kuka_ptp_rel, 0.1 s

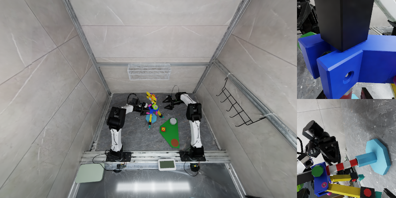R joints 4 143 121 -80 -75 -5, 446 -111 144, -12 96 -24, -10 -26 -96, 94. L joints -14 119 73 -14 80 61, 366 44 143, -14 -98 -14, -99 14 -1, 41. Camera -122 65 910, 65 -1 -76, -1 -100 0

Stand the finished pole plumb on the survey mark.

R: GRIP(95.2)
L: PTP_REL {A1 -0.32, A2 0.39, A3 0.58, A4 -0.47, A5 0.02, A6 0.31}
L: GRIP(40.3)
